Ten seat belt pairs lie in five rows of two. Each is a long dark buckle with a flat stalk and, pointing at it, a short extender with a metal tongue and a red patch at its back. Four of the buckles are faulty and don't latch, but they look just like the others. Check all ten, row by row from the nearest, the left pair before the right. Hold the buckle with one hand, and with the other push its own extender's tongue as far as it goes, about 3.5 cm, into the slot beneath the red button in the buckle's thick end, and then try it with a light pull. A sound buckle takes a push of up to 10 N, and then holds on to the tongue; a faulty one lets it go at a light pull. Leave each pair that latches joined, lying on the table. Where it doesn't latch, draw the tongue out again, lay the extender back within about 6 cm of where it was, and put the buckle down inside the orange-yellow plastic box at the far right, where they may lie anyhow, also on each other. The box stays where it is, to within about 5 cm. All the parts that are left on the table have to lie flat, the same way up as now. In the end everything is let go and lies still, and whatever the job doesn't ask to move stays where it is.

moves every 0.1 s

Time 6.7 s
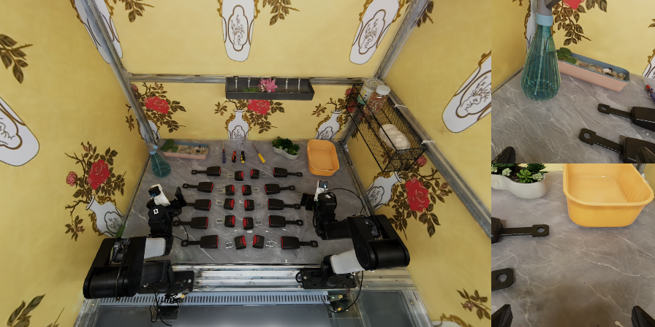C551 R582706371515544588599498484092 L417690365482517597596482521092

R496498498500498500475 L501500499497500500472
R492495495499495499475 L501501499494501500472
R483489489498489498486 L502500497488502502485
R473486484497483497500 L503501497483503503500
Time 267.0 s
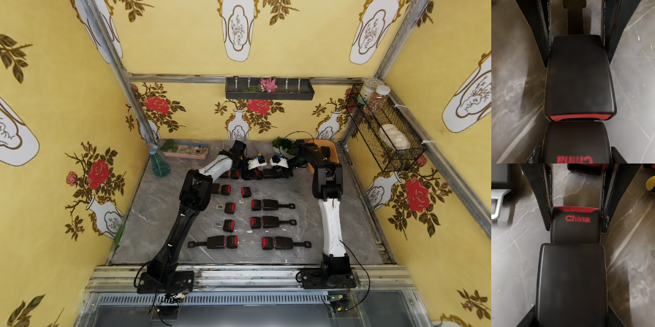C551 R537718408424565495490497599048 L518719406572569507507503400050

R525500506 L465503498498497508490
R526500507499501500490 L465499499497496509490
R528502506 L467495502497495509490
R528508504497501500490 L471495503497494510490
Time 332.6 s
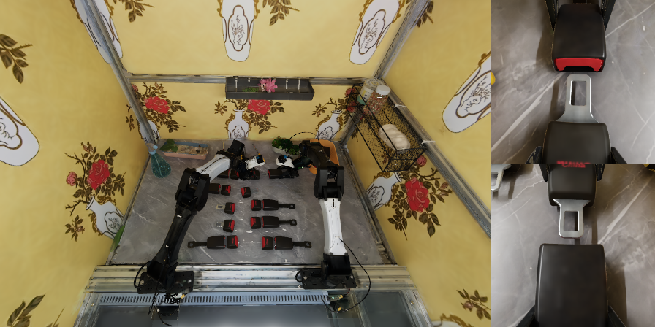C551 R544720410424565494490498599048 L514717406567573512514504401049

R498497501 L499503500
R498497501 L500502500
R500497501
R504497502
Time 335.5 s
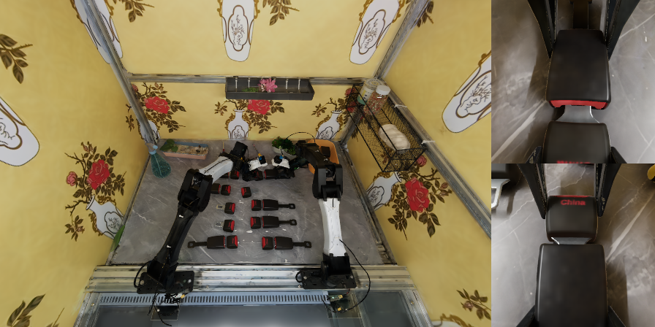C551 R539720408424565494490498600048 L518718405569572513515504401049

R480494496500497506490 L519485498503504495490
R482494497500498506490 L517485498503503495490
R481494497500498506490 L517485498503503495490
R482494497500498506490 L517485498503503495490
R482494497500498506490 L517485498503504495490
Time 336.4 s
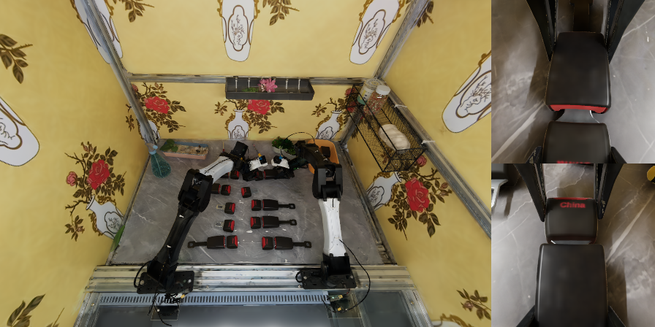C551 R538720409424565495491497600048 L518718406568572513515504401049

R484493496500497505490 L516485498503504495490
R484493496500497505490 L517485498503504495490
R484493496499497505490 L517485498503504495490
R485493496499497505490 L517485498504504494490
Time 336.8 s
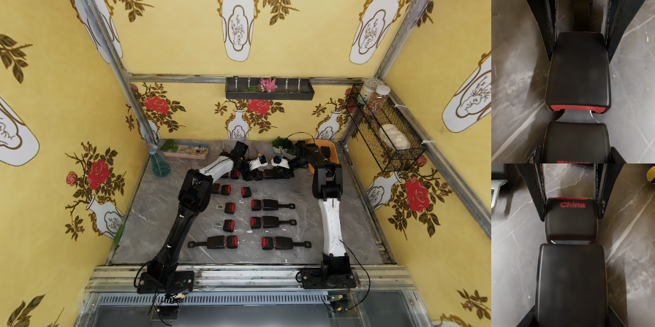C551 R538720409424565495491497600048 L518718406568573513515503401049

R485493496500497505490 L517486498504504494490
R484493496499497505490 L517486498504504494490
R484494496499497505490 L517486498504504494490
R485494496499497505490 L517486498504504494490
R500500500500500500490 L500500500500500500490
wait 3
R503501501 L497501500499500501490
R505501501500501499490 L494502500499499501490
R508502502 L492503501498498502490
R508502502 L491503501
R511503503500501498490 L489504501498498503490
R513503504 L486505502498497503490
R516504504501502497490 L483505502497497504490
R516504504501502497490 L483506502497497504490
R515504503500502498490 L483506501497497504490
R515504503500502498490 L483506501497497504490
R515504504500502498490 L483506501497497504490
R515504504500502498490 L483506501497497504490
R515504504500502498490 L483506501497497504490
R514504503 L484506501497497504490
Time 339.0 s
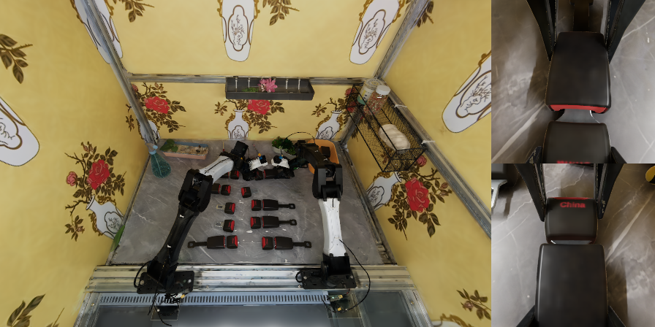C551 R538720409424565495491497600048 L518718406568572513515503401049

R512504503 L486506499497497504490
R511504503 L487506499497497504490
R510504503 L487506499497497504490
R509505503 L486507499497497505490
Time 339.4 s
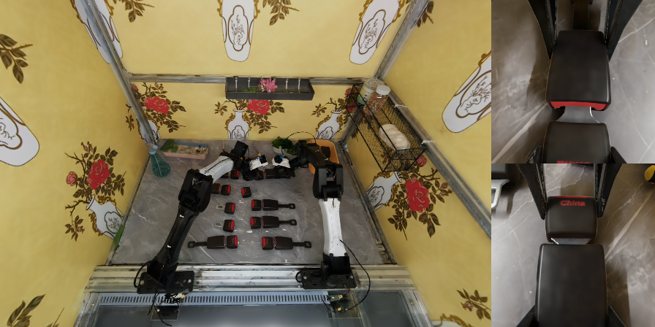C551 R540719409424565495491497600048 L518718406568572513515503401049

R508506503 L486507499497497505490
R503505502 L490505499498498504490
R498504499 L494504499499499503490
R493505497 L498504499
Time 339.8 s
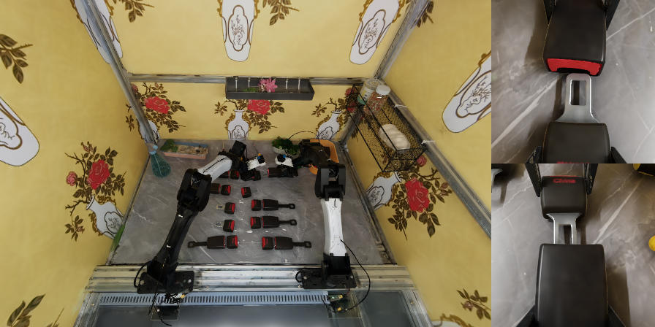C551 R543719411424566498494496600048 L515719406565575513517502401049

R494506496 L500503499
R494506496 L500503499
R495506496 L500503499
R497506496 L501503499
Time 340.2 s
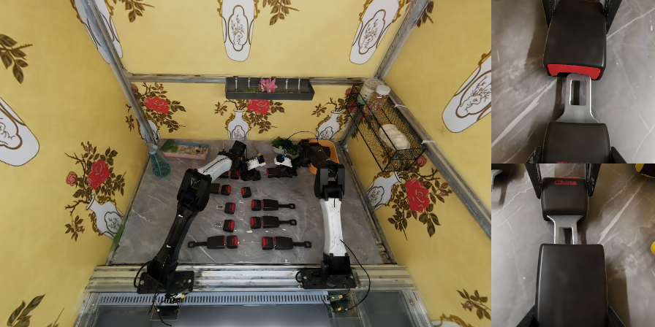C551 R542719411425566497493496600048 L515719406565575513517502402049

R499505497 L501503499
R500504497 L501503499
R501504497 L501503499
R501502498 L501503499
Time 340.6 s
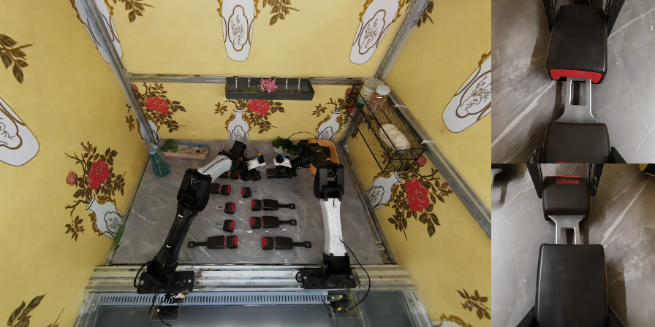C551 R542720410425566497492496600048 L515719406565575513517502402049

R501501498 L501503499
R501501498 L501503499
R501501498 L501503499
R501501498 L501503499
R501501498 L501502500
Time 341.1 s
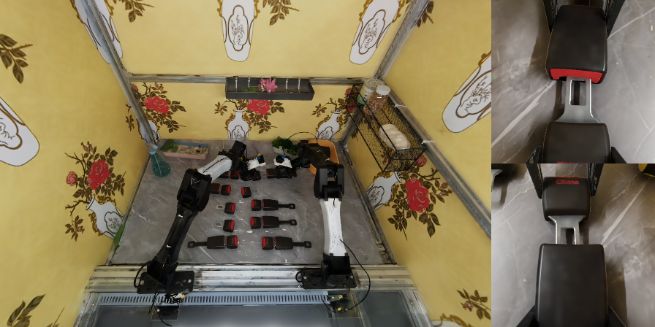C551 R542720410424565497493496600048 L515719406565575513517502402049

R501501498 L501503499
R501501498 L501502499
R501501498 L501502499
R501501499 L500502499
R501501499 L500502500
R503500499 L499501500
R504499499 L498500500
R507498500 L495496501501500499490
R510497501 L493493502
R510497501 L490492502
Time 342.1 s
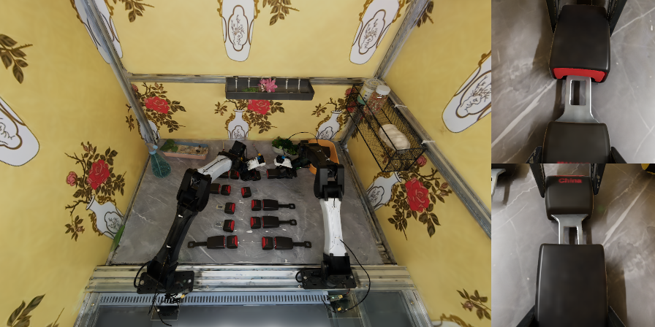C551 R542720409425566496492498600048 L515719406565575513517502402049

R507496502500500501490 L489491502501500499490
R505490505502501502490 L487493502
R505483506503502503490 L487496502
R504468507504503503490 L489497503
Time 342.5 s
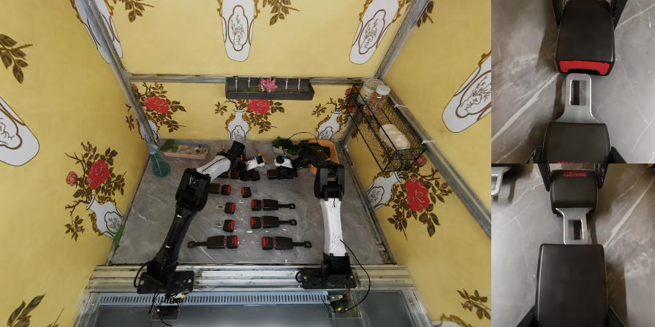C551 R543720409426567494491499600048 L513719405566574513517502402049

R504454507505505503490 L491499503
R504449507506505503490 L491499503
R504436510508507504490 L491499503501500500515
R504428513510507505490 L491499503501500500515
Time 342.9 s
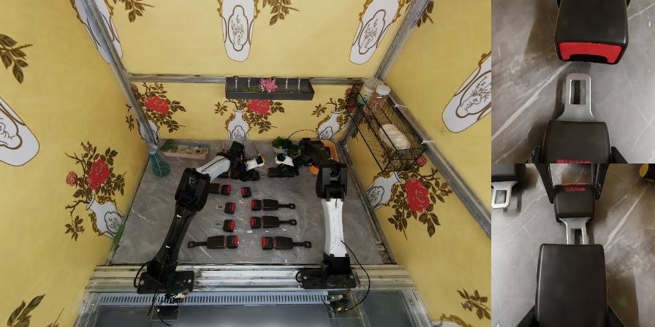C551 R543713408426567497494499600048 L512720405565575513517502402056

R504432512509507505490 L491499503501500500513
R508433514507511505490 L498489506503500498500
R512433516505515505490 L502483508504501496500
R513440517505515505490 L503483507504501496500
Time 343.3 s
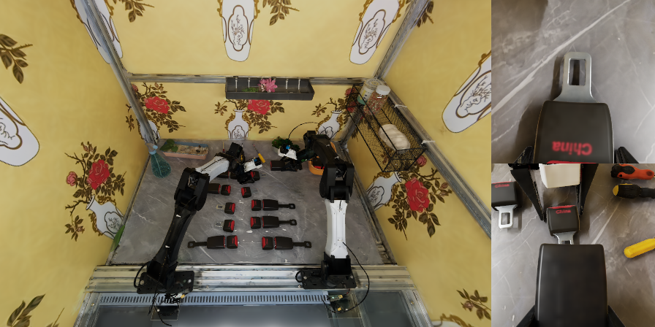C551 R546701409426567504503498600048 L510722404563576512519500402063

R519443520504519505490 L504470506504501496500
R524448524504523505490 L504457506504501496500
R528456527503526504490 L503443505504501496500
R530461530503528504490 L503429506505501496500
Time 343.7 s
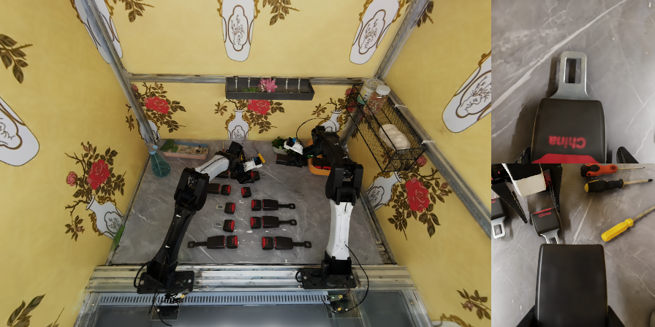C551 R553694412428568515524504597048 L509719403562578510519497402063

R523464528506521504490 L504432507507501495500
R522465529507522504490 L501437501507501495500
R524465531507523503490 L497446494506501495500
R529463533507527503490 L494456488505501495500
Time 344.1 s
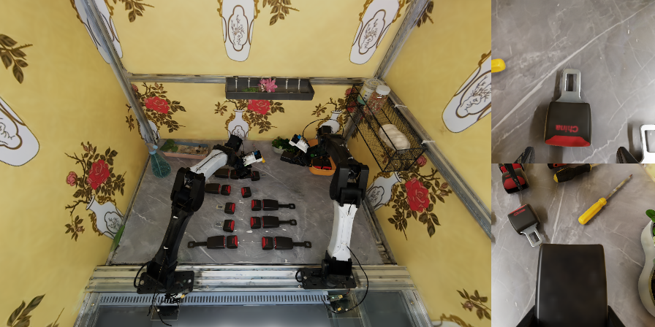C551 R559695415433570525544511589048 L509708402563577511519499402063

R534460536508529502490 L492462485505501495500
R536459537508530502490 L493465485506501495500
R536458538508530502490 L495464488508502494500
R535459538509530502490 L496462490509502494500
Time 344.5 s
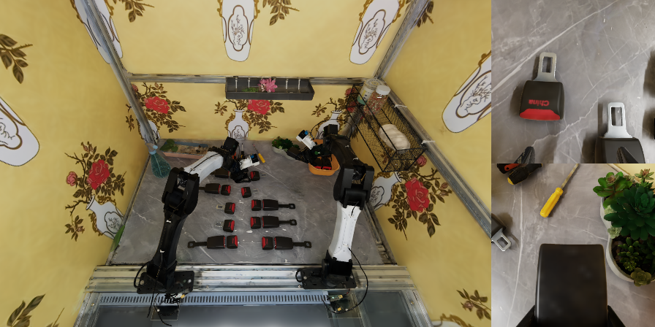C551 R569694420443573538567515573048 L504705393561579508519496402063

R536460537509530501490 L496462490509502493500
R537459537509530501490 L495463490509501493500
R538457538509530501490 L495464489509501493500
R539455539510531500490 L496465489509501493500
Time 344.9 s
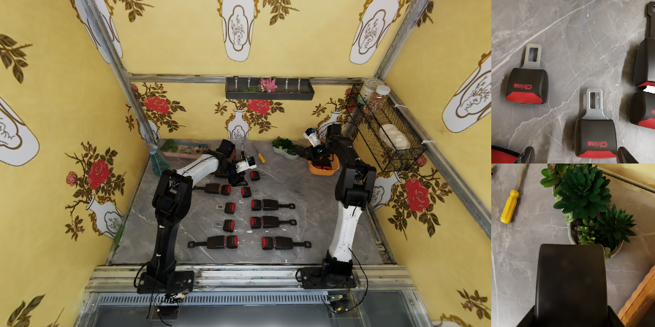C551 R577696424456577546585519550048 L500702386561578509519496402063

R540454541511531500490 L496466489509502493500
R541454544512531499490 L496467489509502494500
R542457544511531499490 L495469489508502494500
R543469544509531499490 L495470488508501494500
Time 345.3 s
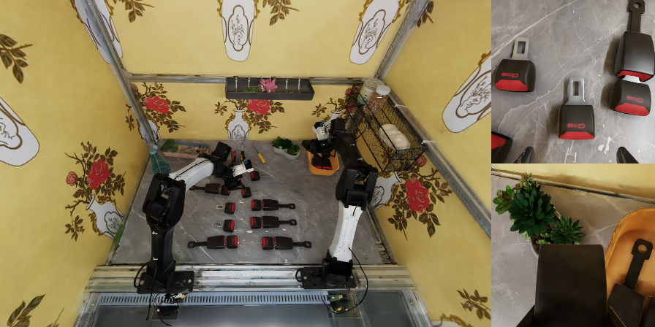C551 R585691429470578554595517528048 L497699381562578509519497402063

R542484539507531500490 L495472488508501494500
R533489530506523500490 L499474494508501494500
R528494525507519500490 L501474499508502494500
R525489526509515499490 L502476502508502494500
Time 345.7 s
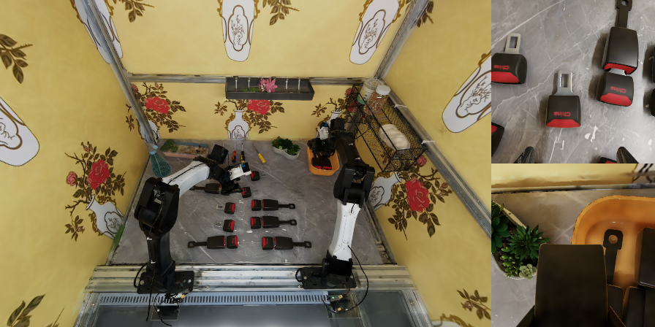C551 R593696433484582554598517503048 L494697375562578510519498402063

R523485529512513499490 L501478500507502494500
R522484530513512499490 L502478500507501494500
R521482531514510499490 L503477502507501494500
R520478531515509498490 L504476503508501494500
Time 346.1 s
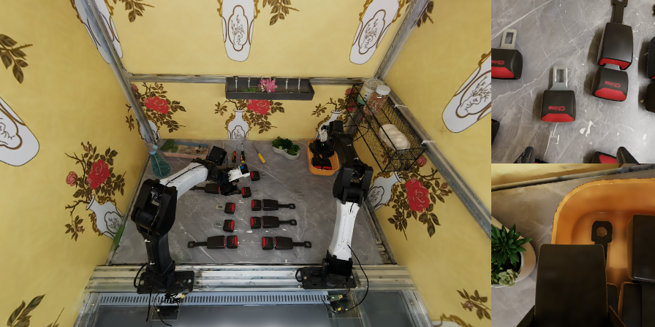C551 R596701433489585552598517493048 L493697373562578510519498402063

R518474531515507498490 L505477505507501494500
R517473531516507498490 L505478505507501494500
R517473531516506498490 L505478505507501494500
R517476530515506498490 L504478504507501494500
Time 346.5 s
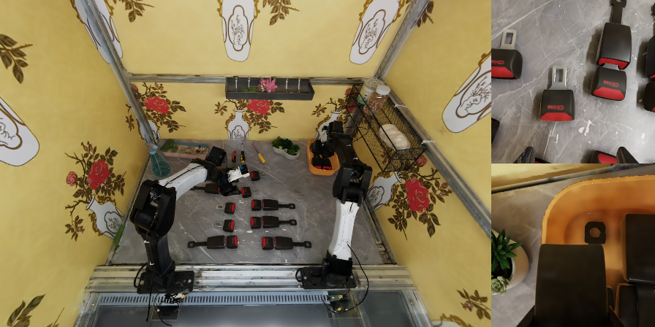C551 R597702434491585552598517489048 L493697372562578510519498402063

R516477530515506498490 L504478504507501494500
R515476529515505498490 L505478505507501494500
R514471529516504498490 L505479506507501494500
R514468529517503497490 L505479507506501494500
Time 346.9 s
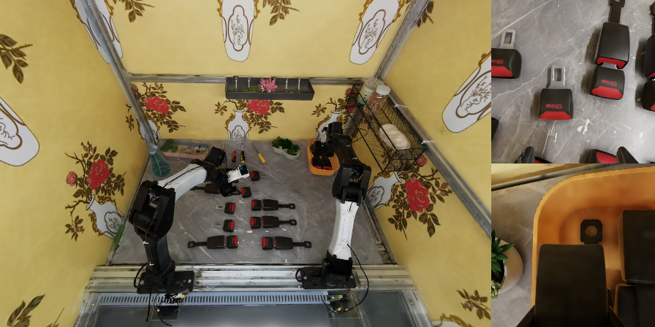C551 R598704434492585552598517487048 L492696372562578511519498402063

R513468529517503497490 L505479507506501494500
R513469528516503498490 L505479507506501494500
R511470526515502498490 L506480506506502494500
R509474522513501498490 L506484504505502495500
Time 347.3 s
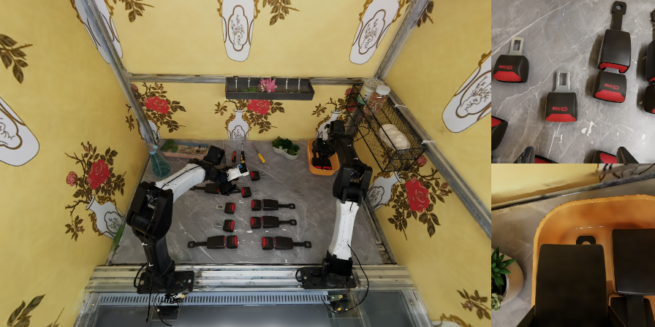C551 R600700438495581558598517486048 L493693373564576514519502402063

R505483517509500498490 L505490502503502497500
R501491510505500499490 L503496502
R499496506503500500490 L502498501
R499500503 L501498501
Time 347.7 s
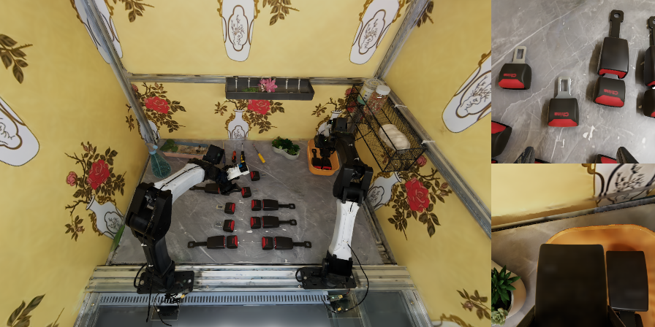C551 R602696442496577564598516486048 L493691373566574514518503402063

R498503500
R498504499
R498505498
R499505498
R499505498 L500502499
R499505498 L500502499
R500505498 L500502500
R500505498 L500502499
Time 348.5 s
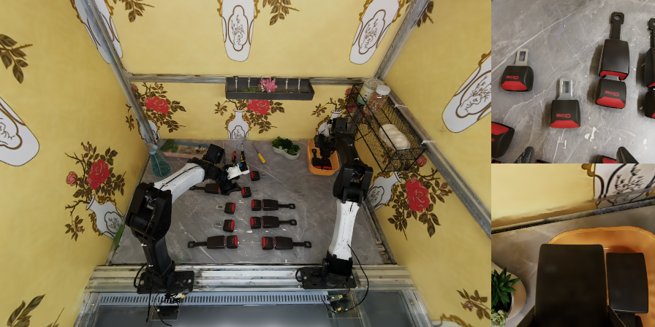C551 R602696442496577564598517486048 L494690374566574515517504402063

R500504498 L500502499
R499502499 L500503499
L500503499
L500503499
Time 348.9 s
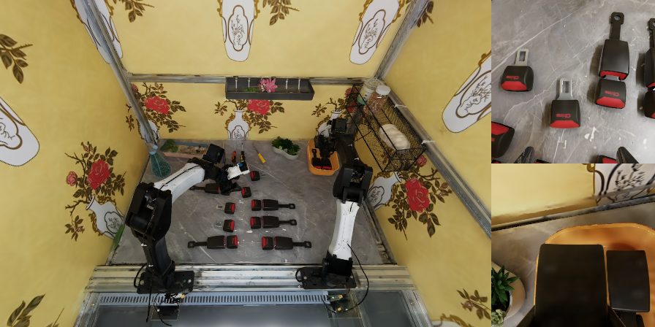C551 R602697442496577563598517486048 L494690374566574515517504402063

L500502499
R500504499 L500503500
R500509499 L499502500
R501521498 L499502500
R500527499 L499502500
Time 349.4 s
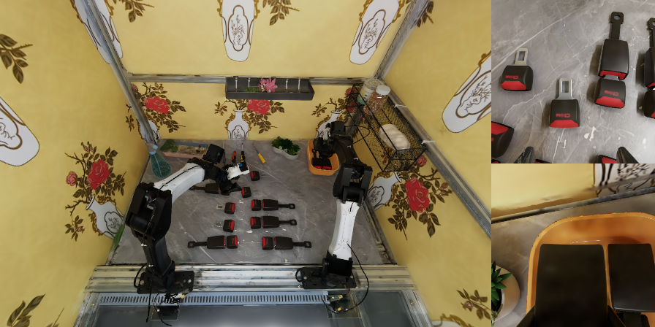C551 R601703440495579562598517486048 L494690373566574514517504402063

R501526501501499499490 L500502500
R501521504503499499490
R501511507504499499490
R501507506504499499490
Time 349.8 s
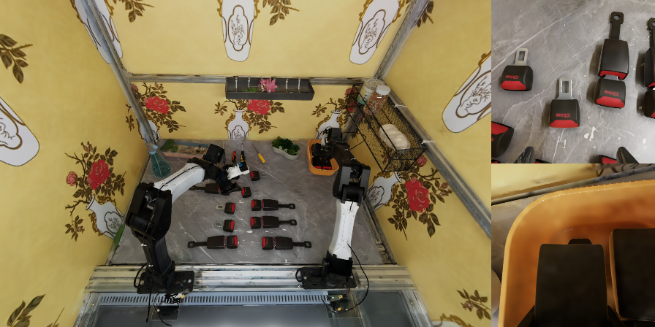C551 R601711440495579561598517486048 L494690373566574514517504402063

R501502506503499499490
R501499504
R501498503502499499514
R500497502501499499509
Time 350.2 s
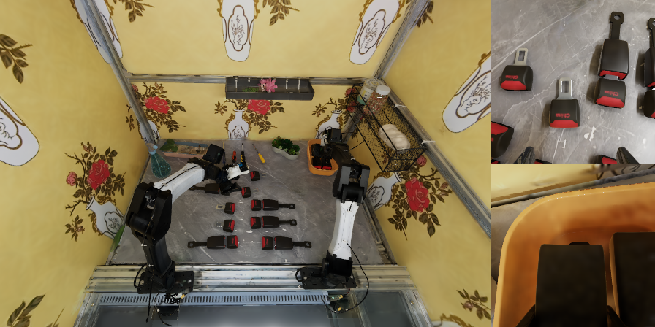C551 R601711441496578563598517486053 L494691373566574514517504402063

R500488501501499499507
R500482498
R499464497
R499447496
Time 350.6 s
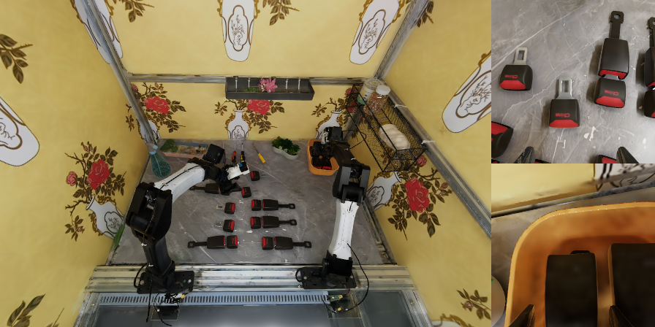C551 R602707443496576564598517486057 L494691373566574514517503402063

R499443482
R499448466
R499463450496499500500
R501474445497499500500
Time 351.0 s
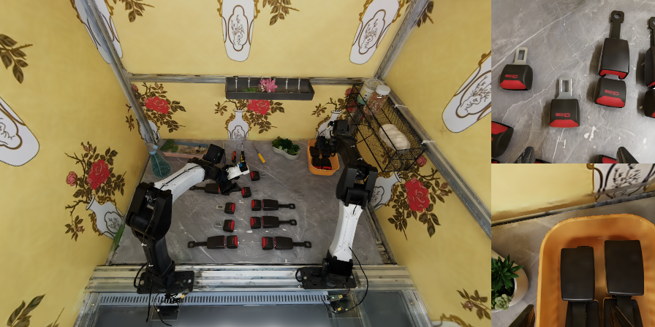C551 R601694435496577564598517486057 L494691374566574514517503402063

R502485445
R502489464
R501490471
R500490475
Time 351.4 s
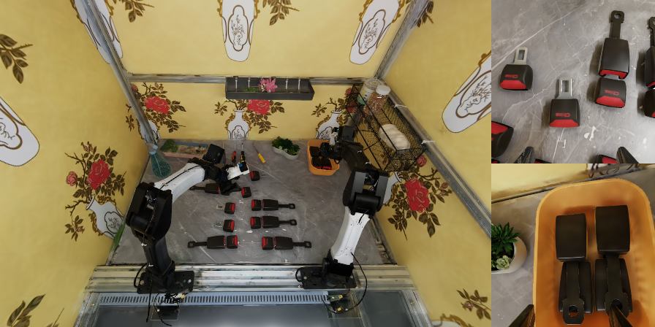C551 R602693422496578562597517485057 L494691374566574514517504402063

R500492470
R501489473
R501487479
R500488483
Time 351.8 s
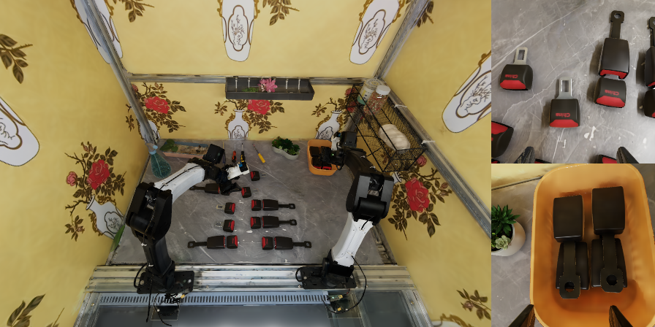C551 R602693415496578563598517485057 L494691374566574514517504402063

R500491485
R500493485
R500494485
R500494484
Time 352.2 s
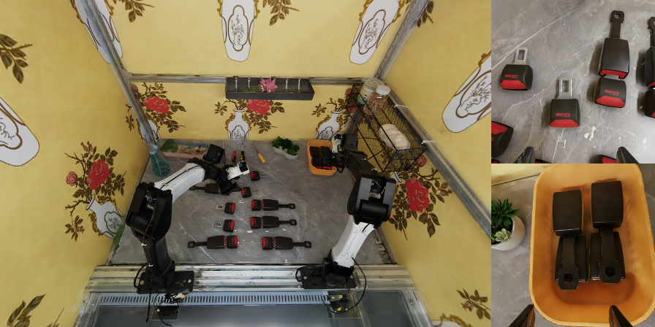C551 R602693412496578563598517486057 L494691374566574514517504402063

R500493485
R500492487
R500492490
R500492492
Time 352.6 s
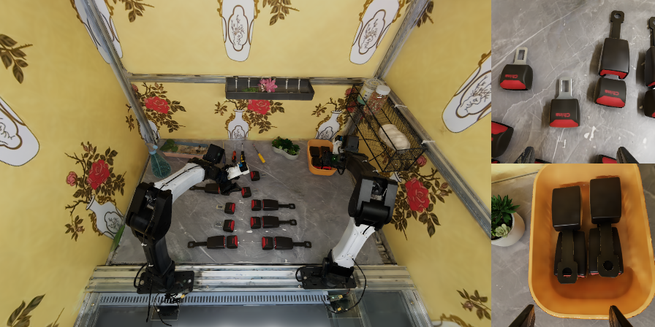C551 R602693411496577563598517486057 L494691374566574514517504402063

R499493492
R499493492
R499494492
R500494493
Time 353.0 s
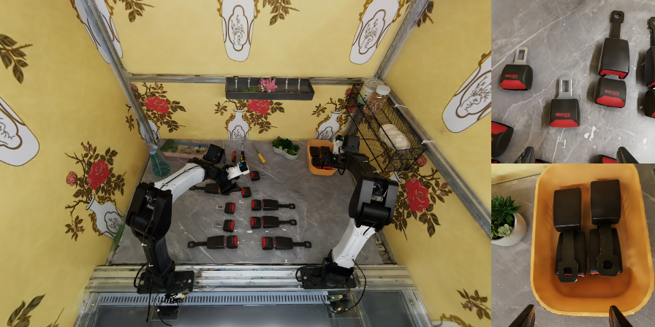C551 R602692410496576564598516487057 L494691374566574514517504402063

R500497494
R499502495
R499505496497500501500
R499505497
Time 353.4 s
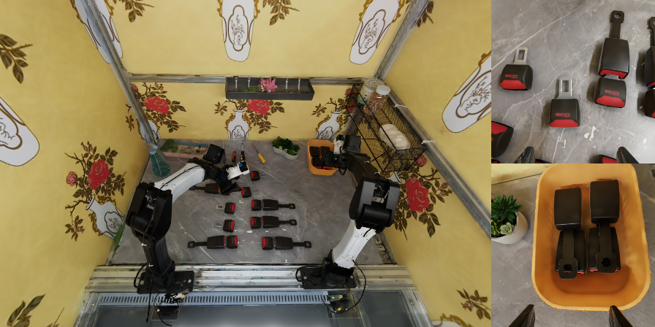C551 R602691409496577564598516487057 L494691374566574514517504402063

R499503499
R500502501
hold
hold
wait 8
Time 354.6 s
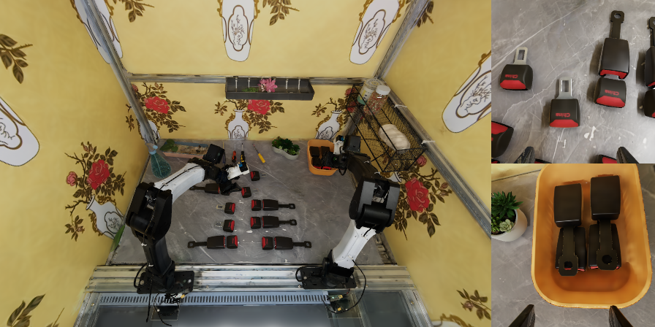C551 R602691408495578563598516487057 L494691374566574514517504402063

hold
hold
hold
hold
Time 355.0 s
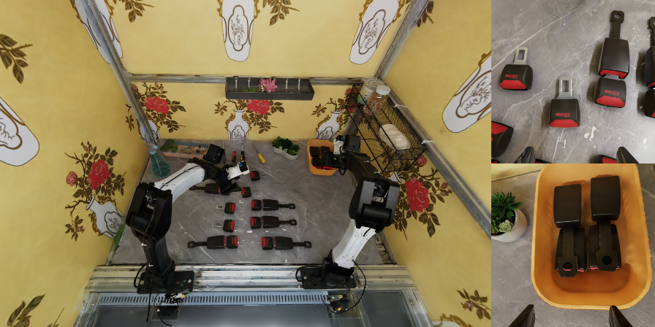C551 R602692409495578563598516487057 L494691374566574514517504402063

hold
hold
hold
hold
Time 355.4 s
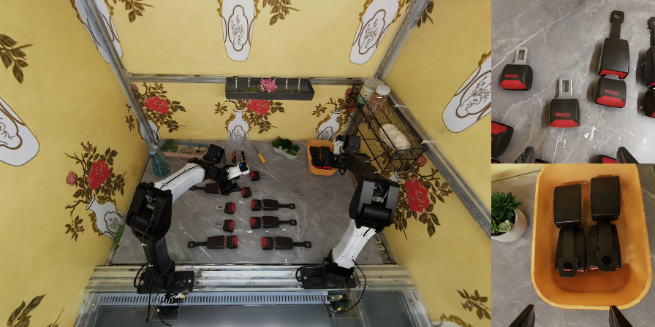C551 R602691409495578563598516487057 L494691374566574514517504402063

hold
